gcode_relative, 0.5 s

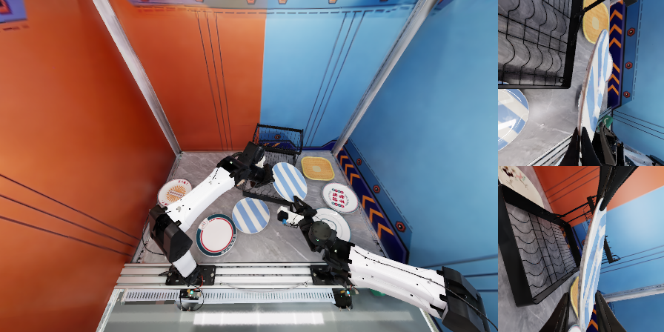R 246 -136 206, 97 23 -10, 18 -38 91, 28. L 315 -41 262, 22 -67 -70, -4 -73 69, 4. Camera -56 58 795, 65 0 -76, 0 -100 0

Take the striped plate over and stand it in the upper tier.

T1 G91 G1 X0.1 Y-0.1 Z0.5 A0.0 B0.0 C0.0 S28.5
T2 G91 G1 X0.0 Y0.0 Z0.0 A0.0 B0.0 C0.0 S0.0
